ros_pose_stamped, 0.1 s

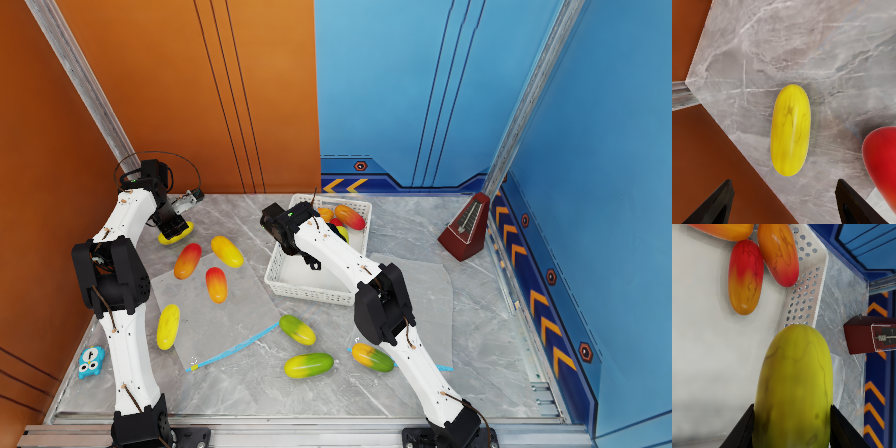R 427 -62 152, 50 -50 -71, 11 -77 63, 50. L 544 418 103, 38 22 -90, -65 -63 -42, 76. Camera -136 -58 890, 65 -1 -76, 0 -100 1
right_pose: {position: {x: 0.4275, y: -0.0622, z: 0.1517}, orientation: {x: 0.913, y: 0.138, z: 0.228, w: 0.309}}
right_gripper: {position: 0.0495}
left_pose: {position: {x: 0.5437, y: 0.4181, z: 0.1026}, orientation: {x: -0.892, y: 0.392, z: -0.133, w: 0.179}}
left_gripper: {position: 0.0755}

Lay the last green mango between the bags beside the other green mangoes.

right_pose: {position: {x: 0.3732, y: -0.0211, z: 0.1789}, orientation: {x: 0.929, y: 0.135, z: 0.272, w: 0.213}}
right_gripper: {position: 0.0390}
left_pose: {position: {x: 0.5436, y: 0.4181, z: 0.1026}, orientation: {x: -0.892, y: 0.392, z: -0.133, w: 0.179}}
left_gripper: {position: 0.0756}
